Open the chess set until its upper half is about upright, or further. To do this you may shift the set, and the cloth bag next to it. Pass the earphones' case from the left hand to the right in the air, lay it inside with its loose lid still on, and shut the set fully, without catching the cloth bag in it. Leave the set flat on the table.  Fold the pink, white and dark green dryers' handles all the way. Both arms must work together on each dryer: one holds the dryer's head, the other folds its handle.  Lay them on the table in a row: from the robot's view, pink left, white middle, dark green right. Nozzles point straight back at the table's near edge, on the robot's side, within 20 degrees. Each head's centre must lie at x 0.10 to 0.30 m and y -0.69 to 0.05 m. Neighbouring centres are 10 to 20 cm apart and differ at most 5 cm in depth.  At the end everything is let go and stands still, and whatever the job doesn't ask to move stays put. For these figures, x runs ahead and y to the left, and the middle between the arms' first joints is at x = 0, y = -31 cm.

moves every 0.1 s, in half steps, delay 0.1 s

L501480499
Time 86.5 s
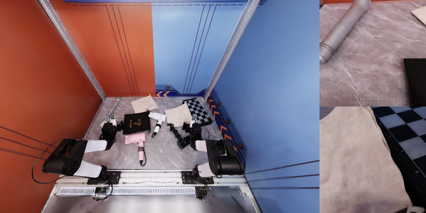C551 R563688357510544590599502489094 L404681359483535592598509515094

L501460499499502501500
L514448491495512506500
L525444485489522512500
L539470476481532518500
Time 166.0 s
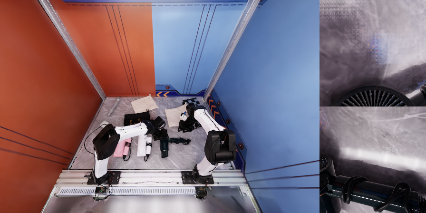C551 R538676332464593492593536501036 L507693327550586502586450504066

R503502500501502499468 L500500500500500500460
R501502501501500499492 L500500500500500500460
hold
R501504499
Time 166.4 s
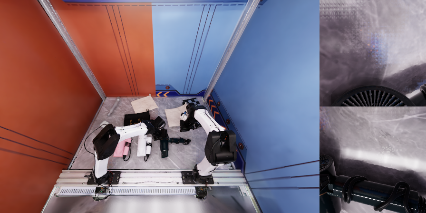C551 R538675332465593493593536502000 L507693327550586502586450504066

R501504499
R500524497
R500542497
R501562496
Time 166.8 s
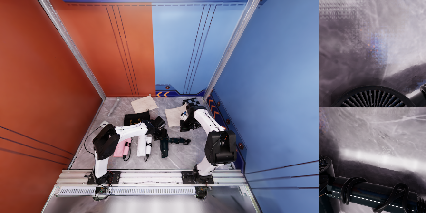C551 R538677332465593493594535502000 L507693327550586502586450504066

R500570500
R499574504
R500574508
R500570508
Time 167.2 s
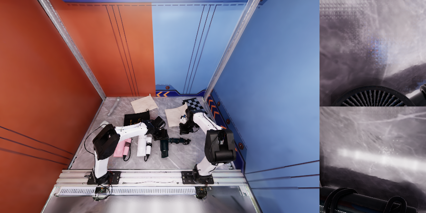C551 R538686331465593493594535502000 L507693327550586502586450504066

R500562508
R504544496 L500500500500500494490
R512528484 L500500500500500489490
R519518460 L500500500500500486490
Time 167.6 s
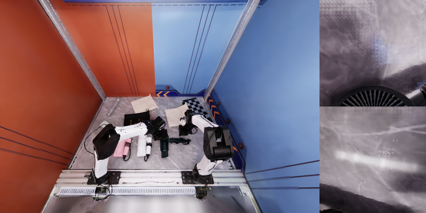C551 R539693331465593493594535502000 L507693327551586502586449504066

R524508443501502501500 L500500500499500483490
R519500430508500500500 L501500501500502489490
R510500422510500501500 L500500503500502492490
R495506415506500500500 L499500507
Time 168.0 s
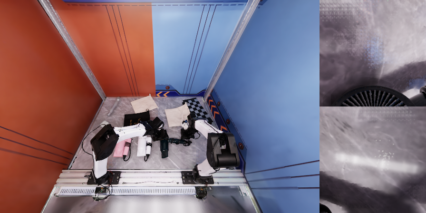C551 R542694324465594499594535501000 L507693327556583502583444503066

R483510413503500500500 L495500511
R471510417503502500500 L493500516
R459510421501504501500 L492500517
R450510428501506501500 L492500520497498500490
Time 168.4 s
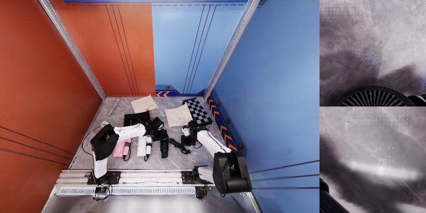C551 R540694312465594507594534504000 L507693326556583502583444502066

R443510435500508503500 L491500522499498504490
R435510444500510503500 L491500522499496510490
R431508454500512503500 L491500522499496516490
R428506471500514503500 L492500520499494513490
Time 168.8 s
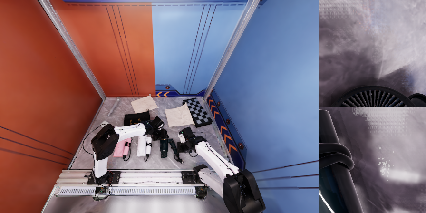C551 R530694302466593510594534507000 L507693327555583500583445500066

R427504484500516503500 L491500519500492511490
R425504501500516503500 L491500519502492507490
R420502512502514504500 L492500517502492507490
R436496522503512508500 L493500516500492506490
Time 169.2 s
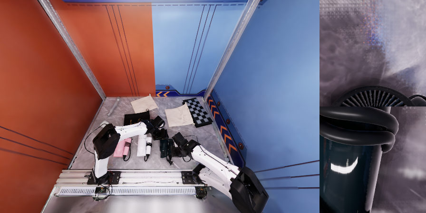C551 R522696296471595510596529504000 L507693327552585499585448499066

R440482532509508517500 L496498516497490503490
R443474534512502522500 L499498516499490501490
R444474533513498524500 L500498514497490500490
R467474535512494522500 L502498513499492499490
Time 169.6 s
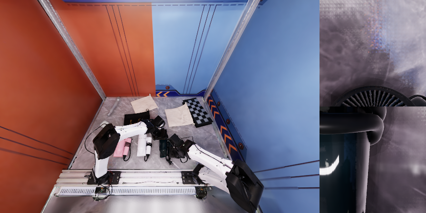C551 R521698296476597509597524497000 L506694327550587500587450499066

R484474534511494524500 L502498513499492499490
R500474533509492522500 L503498511499494499490
R501478525509490520500 L503500508
R506486514506488511500
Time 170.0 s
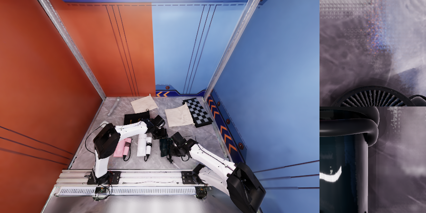C551 R522696299470595511595530496000 L506693329549587501587451504066

R510494504502488507500
R516498501502490504500 L500500497501506499490
R518500498500492503500 L500500497503506497490
R521504492497494500500 L500500497503506497490
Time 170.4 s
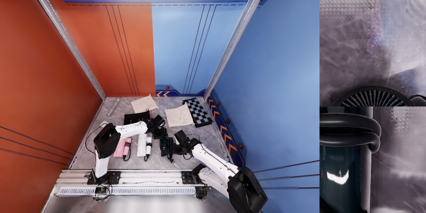C551 R523694301466593513594535499000 L506693330549587502587451505066

R521508487494494497500 L500500497501506499490
R522510485494494497500 L500500494
R524510484494494497500 L498500493
R519510485494494497500 L498500493
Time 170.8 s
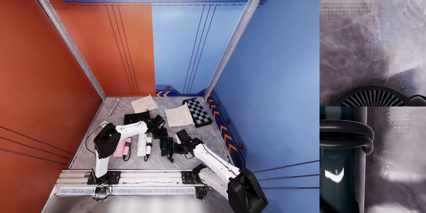C551 R525694302464592514593536500000 L506694330550587503587450504066

R515512481493494496500 L498500493
R511512480493494496500 L498500493
R509512481493496496500 L498500493
R509512484493498496500 L498500493
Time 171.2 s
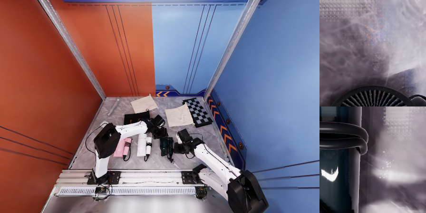C551 R526693302464592514593536502000 L506694330550587502586450503066

R509512484494498497500 L498500493
R508512486494498497500 L498500493
R507510487 L497500494
R503504494 L497500494
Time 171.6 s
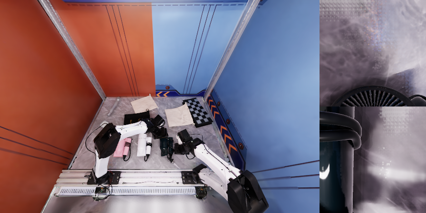C551 R527694301465593512594535502000 L506694330550586502586450503066

L497500494
L497500494
L497500494
L497500494
L497500494
L497500494
L497500494
L498500496
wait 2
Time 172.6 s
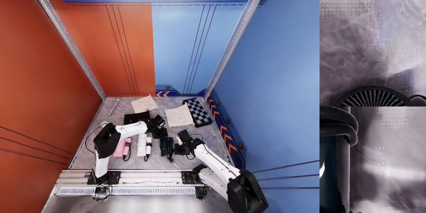C551 R527695300465593511594535502000 L506694330551586502586449503066

R504480501500500500536 L500496500500500500519
R507458501500500500536 L501492501500500500519
R511430502500500500523 L503490503500500500518
R511406505 L512484511
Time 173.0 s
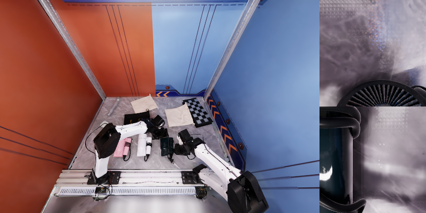C551 R528693300466594510594534500035 L506694329550587500587450504083

R513410501503496500500 L512482514
R531432505508486488500 L502464516506498497500
R548452510514478480500 L493446519506498497500
R556472520519474474500 L481422520507498496500
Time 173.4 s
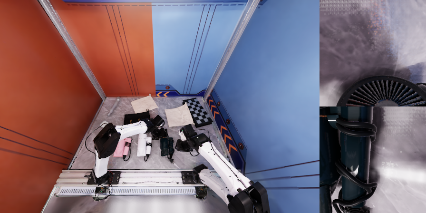C551 R531680303466593513594534503035 L505694327548588498588452504084

R557482527525470471500 L472398523511498494500
R547488525523472472500 L470392529514496491500
R545486531525472474500 L463396539517496488500
R543484533527474474500 L458406548518498487500
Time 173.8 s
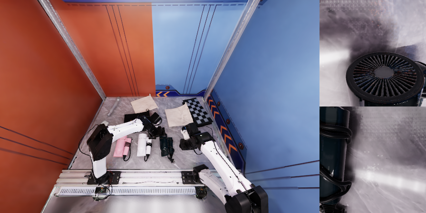C551 R538679305474595516596523516035 L499685327547588496588453505084

R546484538527474474500 L448412553519498488500
R545482542530474474500 L438426554522500488500
R545484545530474474500 L432436552525502488500
R544486544530474474500 L428448550527502489500
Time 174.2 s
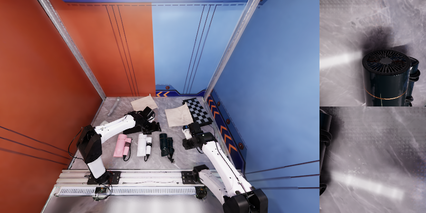C551 R545679308482596523595511528035 L489675332551586501586449504084

R531488534525480479500 L455460540522502491500
R532490533522480480500 L455468540524502492500
R535492533523480478500 L446472540527504489500
R544494535526480475500 L428474547529502489500
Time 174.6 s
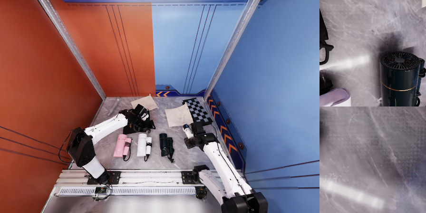C551 R549679313487594530592500538035 L478672335552585505585448501084

R533494529522484480500 L449470548529500489500
R532490533522482480500 L456466552534502488500
R535488536523480478500 L453468552535504489500
R541490538526478475500 L434470556538502489500
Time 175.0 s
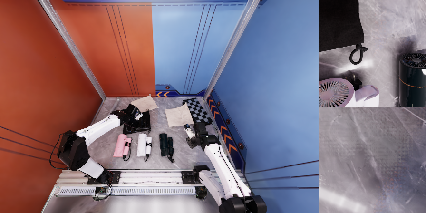C551 R554679316492593537589490545035 L467672337553584509584446499084

R531490532521484481500 L449468554534500490500
R531488534523482481500 L451466550535504492500
R534486537525480479500 L448468550537504493500
R541488538528478477500 L428470550539502493500
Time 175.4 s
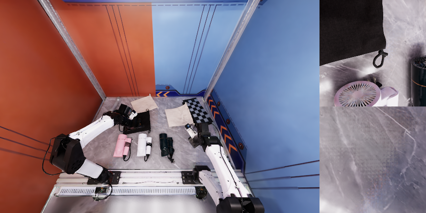C551 R560680319496590543583479551035 L457672340555582516583445495084

R526486533523482481500 L445470547535502495500
R524484536523480481500 L448468544537504496500
R527484539526478481500 L442468544538504497500
R534484543528476479500 L422470545541502497500
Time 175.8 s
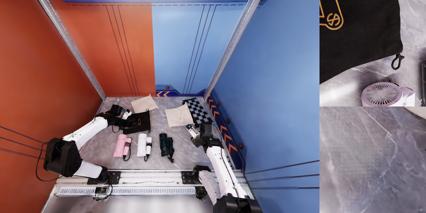C551 R565680322500587550577468555035 L446672342556580522582444491084

R525484535524482484500 L440470543537502499500
R521480539525478482500 L443468540538504500500
R522480540526476481500 L437470537540504502500
R530482542528476479500 L418470535543502504500
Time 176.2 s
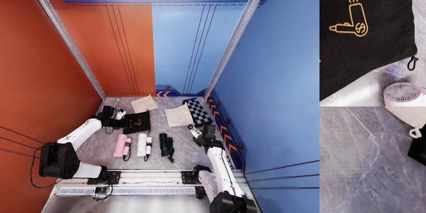C551 R570680325503582557569458558035 L435672343557577529582445487084

R522482535524482484500 L436470536537500505500
R521482539524478484500 L440470534538504506500
R525482540525476482500 L433470533540504507500
R532484541526476478500 L412472532543500507500
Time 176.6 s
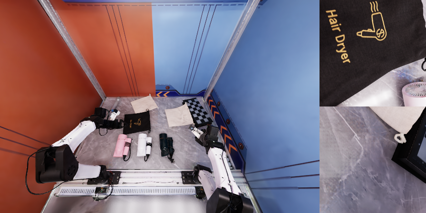C551 R575680329504577563561448560035 L424672344556574537583447483084

R521482536522480482500 L433470533538500509500
R518478539525478482500 L436470530539504512500
R524476542526476481500 L430470528540504513500
R532480541529476478500 L409470524543500516500
